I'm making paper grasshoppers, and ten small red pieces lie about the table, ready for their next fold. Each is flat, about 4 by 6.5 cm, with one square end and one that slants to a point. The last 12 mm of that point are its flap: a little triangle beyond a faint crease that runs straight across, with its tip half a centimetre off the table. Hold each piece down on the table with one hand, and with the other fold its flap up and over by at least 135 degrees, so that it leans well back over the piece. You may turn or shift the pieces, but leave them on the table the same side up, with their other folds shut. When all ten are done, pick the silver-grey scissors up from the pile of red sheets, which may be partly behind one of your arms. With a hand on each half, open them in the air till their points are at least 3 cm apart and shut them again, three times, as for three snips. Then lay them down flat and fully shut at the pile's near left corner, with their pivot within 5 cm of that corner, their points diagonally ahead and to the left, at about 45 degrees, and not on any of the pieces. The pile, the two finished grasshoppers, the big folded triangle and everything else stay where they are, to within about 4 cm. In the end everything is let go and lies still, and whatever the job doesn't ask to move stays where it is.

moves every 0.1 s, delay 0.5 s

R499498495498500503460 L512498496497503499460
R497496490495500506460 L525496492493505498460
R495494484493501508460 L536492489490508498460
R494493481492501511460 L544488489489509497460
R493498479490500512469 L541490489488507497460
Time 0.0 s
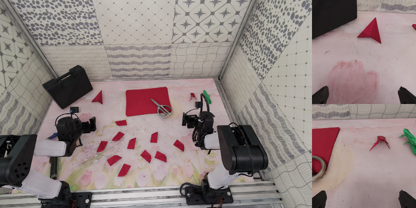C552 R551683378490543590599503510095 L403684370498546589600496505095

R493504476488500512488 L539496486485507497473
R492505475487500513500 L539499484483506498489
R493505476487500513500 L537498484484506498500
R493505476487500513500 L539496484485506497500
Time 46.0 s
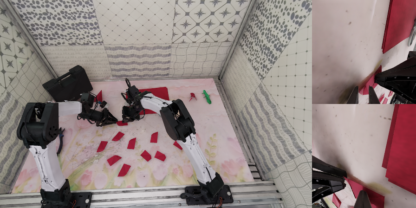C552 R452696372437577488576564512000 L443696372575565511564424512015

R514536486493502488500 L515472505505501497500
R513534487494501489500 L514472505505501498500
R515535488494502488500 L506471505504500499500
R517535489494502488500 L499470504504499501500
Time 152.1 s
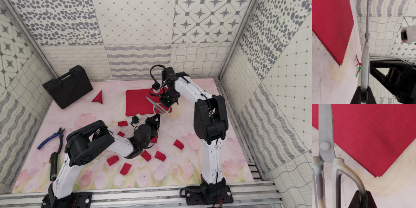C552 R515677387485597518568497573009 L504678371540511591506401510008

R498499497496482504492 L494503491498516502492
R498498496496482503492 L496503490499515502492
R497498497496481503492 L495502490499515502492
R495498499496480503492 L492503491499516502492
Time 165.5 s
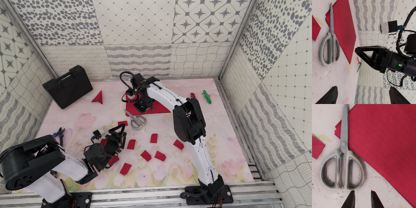C552 R481681379482597516563499578022 L462671346541511590506401509071

R500503500
R501503500
R501503500
R500503500
R501503500
R501503500
R500503500
R500503500
R500503500
R492511493498503499524
R484520486497505498524
R476528480496508497513
R474535477496509495500
R484533486497508496500
R495527495499507497500
R503523503500506498500
R505522507501505498500
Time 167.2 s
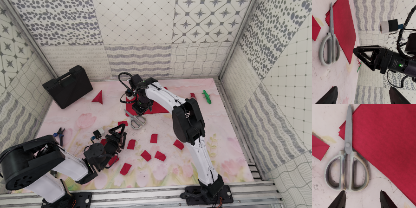C552 R478682377482597515564500577045 L462671346541511590506401509071

R504523507501503499500
R504525506501503498500
R505522505
R505518505
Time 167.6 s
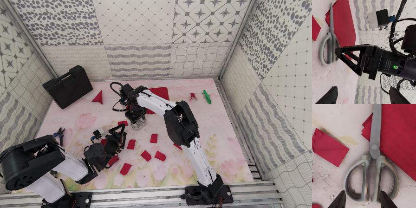C552 R471689370485598511566502575045 L462671346541511590505401509071

R504514505500502499460
R504511504500502499460
R505511503500502498474
R505511503
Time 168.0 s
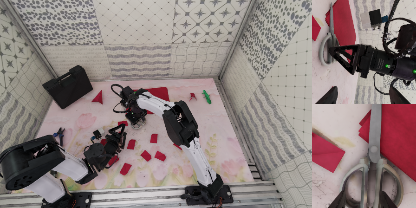C552 R471693370485598512567501574045 L462671346541511590505401509071

R505511502
R505510502
R505510502
R504510501499501499540
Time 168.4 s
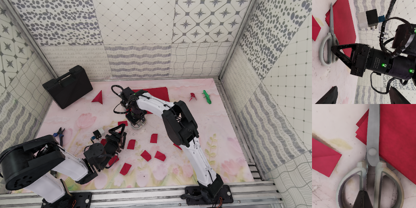C552 R471695371485598514568500574001 L462671346541511590505401509071

R504510501499501499540
R502510499498500499527
R504510497498500498500
R504510497498500497500
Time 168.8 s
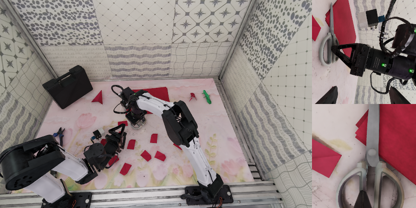C552 R471695371485598514568500573000 L462671346541511590505401509071

R504510497498500497500
R504506497498500497500
R504502497498500497500
R504489497498500497500
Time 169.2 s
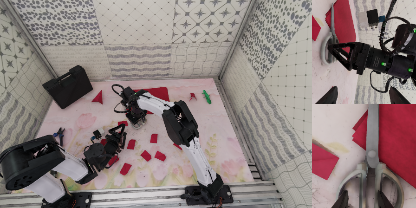C552 R471695372484598515569500573039 L462671346541511590505401509071

R504475497498500497500
R504462498
R502449499
R501456499
R502469497
R505483494
R503485496
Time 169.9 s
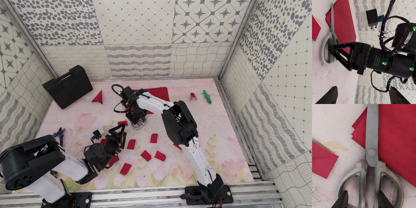C552 R472694372486598513569500573039 L462671346541511590505401509071

R501484499
R500483500
R499483501
R498485501502500502500
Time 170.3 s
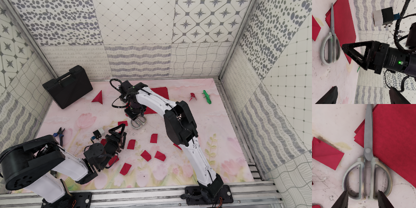C552 R471686372487598513569500572039 L462671346541511590505401509071

R499488501
R499490501
R498490501
R498490501
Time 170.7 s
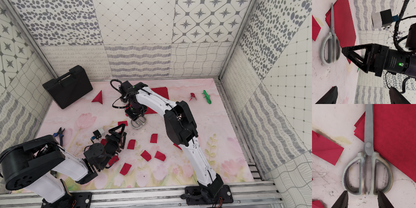C552 R472685371488599511569500572039 L462671346541511590505401509071

R498492501
R499496500
hold
R499502500
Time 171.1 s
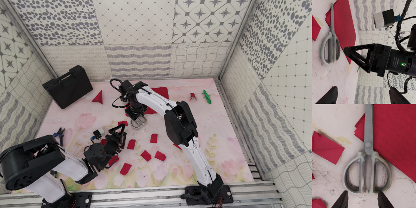C552 R472684371488599512569500572039 L462671346541511590505401509071

R500503500
R500503500
R500503500
R500503500
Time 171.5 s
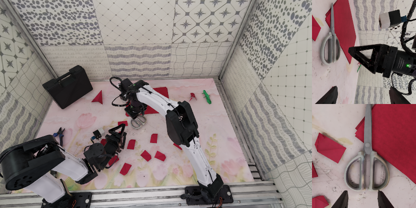C552 R472681372487598513569500572039 L462671346541511590505401509071

R500503500
R500503500
R500502500
R500502500
R500502500
R503514502
R505524503
R506526503500501500500
R504524503
R500518505
R498516504
R499514503
R500513502
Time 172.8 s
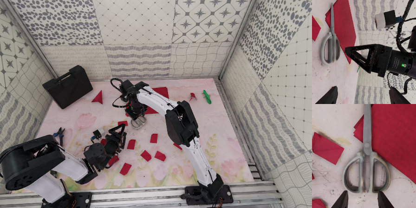C552 R473685371488598512569500572039 L462671346541511590505401509071

R500513501
R501514500
R502514500
R502514499
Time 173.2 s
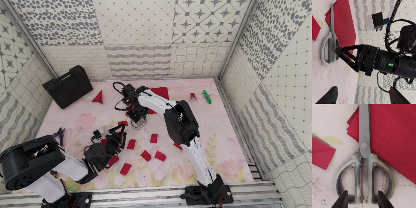C552 R474691372487598513570500571039 L462671346541511590505401509071

R502515499
R502513499499499499480
R502512499498499499480
R503511498498500499489
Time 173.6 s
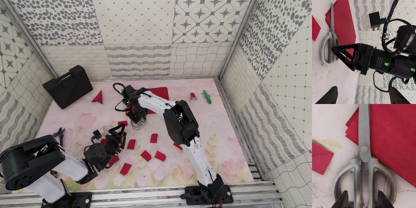C552 R473693373486598514570500571039 L462671346541511590505401509071

R503511498
R503511498
R503511498
R503511498
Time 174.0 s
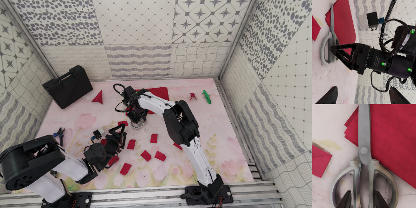C552 R473694373486598515570500571026 L462671346541511590505401509071

R502510498
R502509497
R501509497
R502509497
R502509498
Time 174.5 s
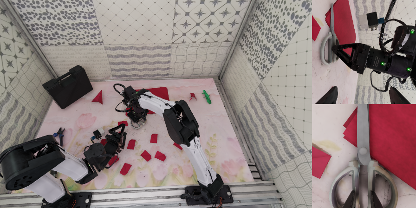C552 R473694373486598515570500571020 L462671346541511590505401509071

R501509497
R502509498
R501498498
R502489497
R502486497498499498518
R501483498499499499518
R500489500500499500510
R499495501
R498499501
R498500501
R498502501
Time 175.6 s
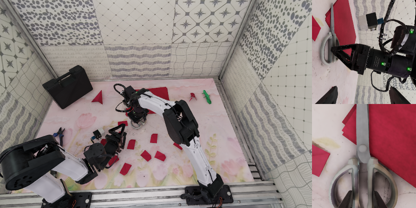C552 R474694372487598513570500571032 L462671346541511590505401509071

R498503501
R498504501
R498502501
R498500501
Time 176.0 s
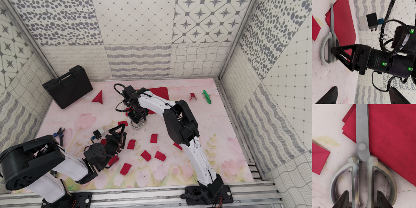C552 R474694372487598513570500571037 L462671346541511590505401509071

R498499502
R498498502
R498498502
R498498502
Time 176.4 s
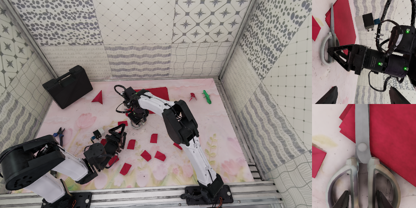C552 R474697372488598512570500571037 L462671346541511590505401509071

R498498502
R498498502
R498498502
R498498501
R498498501
R498498501501499501485
R498498502501499501485
R498498500501499501491
R498498500
R498498500
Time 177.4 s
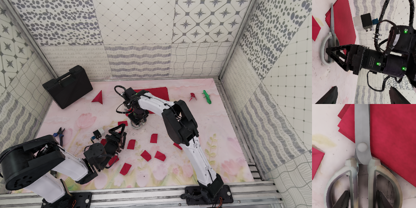C552 R474697372488598512570500571037 L462671346541511590505401509071

R498498500
R498498500501500500506
R498498500
R498498500
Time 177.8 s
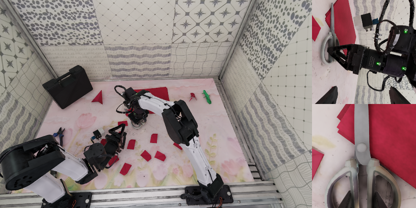C552 R474697373487598513570500571028 L462671346541511590505401509071

R499498501
R500498501
R500498502
R500498502
R500498501
R499498501501500500514
R500498501501500500507
R500498501
hold
R501498499
R501498499
R501498499
R501495499
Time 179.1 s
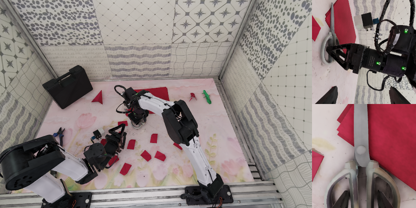C552 R474697373487598514570499571037 L462671346541511590505401509071

R501492499
R501485499
R500478500
R499468501
R498459503
R498454502
R500453500
R501463499
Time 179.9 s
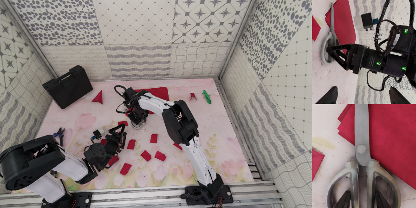C552 R474697372488598513570500571035 L462671346541511590505401509071

R502475497
R502484496
R501486498
R500485500
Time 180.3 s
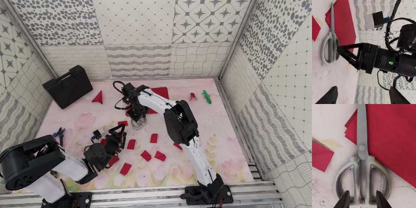C552 R474689373487598513570500571035 L462671346541511590505401509071

R499485501
R498485502502500502500
R498486502502500502500
R498489502
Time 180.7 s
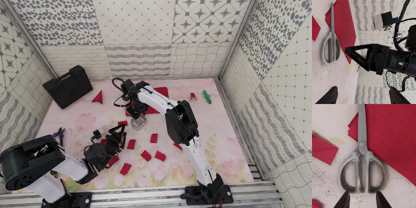C552 R474685373488599512570500571035 L462671346541511590505401509071

R499495500
hold
R500503499
R500503500
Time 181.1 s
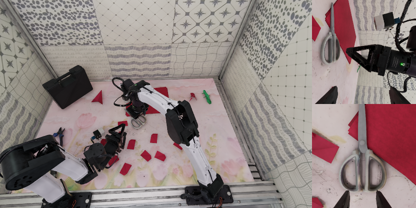C552 R474683373488599512570500571035 L462671346541511590505401509071

R500503500
R499503500
R500503500
R500503500
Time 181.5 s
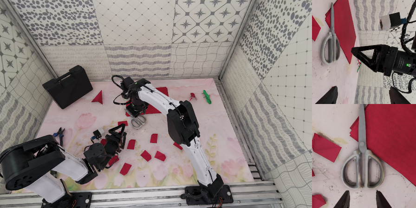C552 R474680373487598513570500571035 L462671346541511590505401509071

R500503500
R500503500
R500503500
R500502500
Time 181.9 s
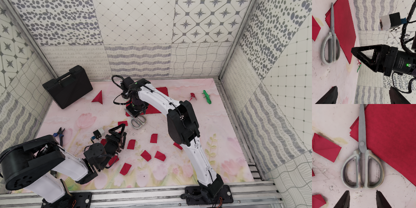C552 R474680373487598513570500571035 L462671346541511590505401509071

R500503500
R500503500
R500503500
R500502500
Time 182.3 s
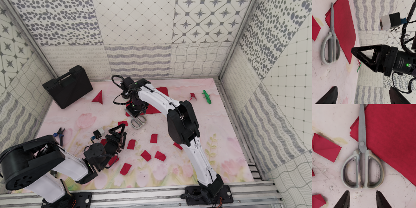C552 R474680373487598513570500571035 L462671346541511590505401509071

R500503500
R500502500
R500502500
R500502500
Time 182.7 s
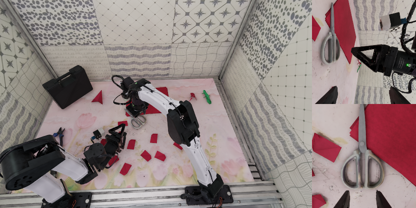C552 R474680373487598513570500571035 L462671346541511590505401509071

R500502500
R500502500
R500502500
R500502500
R500502500
R500502500
done
